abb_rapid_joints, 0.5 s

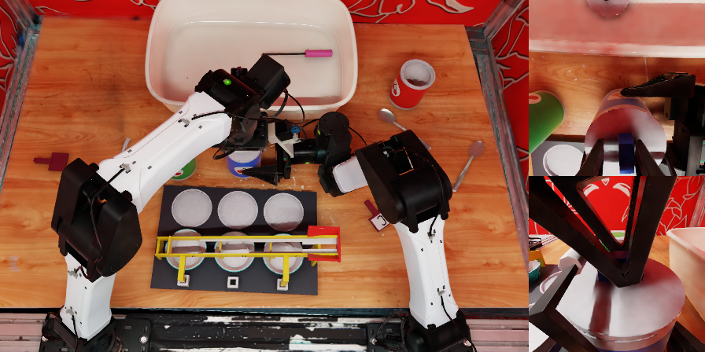R joints 24 140 64 68 -69 -6, 368 32 47, -5 100 -4, 100 5 -1, 76. L joints -38 120 107 -66 -10 -39, 368 46 110, 25 2 -97, 3 -100 -1, 25. Camera -12 18 860, 38 -3 -93, 1 -100 3
T_ROB_R: MoveAbsJ [24.4,139.6,63.9,68.4,-69.1,-6.0], vmax, fine, tool0;
T_ROB_R: g_MoveTo 75.5;
T_ROB_L: MoveAbsJ [-38.1,120.5,106.9,-65.5,-9.7,-39.0], vmax, fine, tool0;
T_ROB_L: g_MoveTo 25.1;

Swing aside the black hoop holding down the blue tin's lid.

T_ROB_R: g_MoveTo 34.9;
T_ROB_L: MoveAbsJ [-42.7,113.3,96.9,-63.3,-10.1,-43.7], vmax, fine, tool0;
T_ROB_L: g_MoveTo 24.2;
